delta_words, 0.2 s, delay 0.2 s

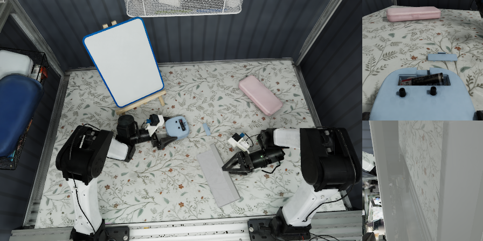R 153 779 191, -92 31 -24, 30 95 11, 88. L -60 799 366, 93 18 32, 33 -1 -94, 87. Camera 836, -2 89 45, 100 2 0

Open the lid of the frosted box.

R right 24 up 4 away 10 tipaway 1 open 1 L right 1 down 3 near 5 tipnear 1 cw 1 close 10
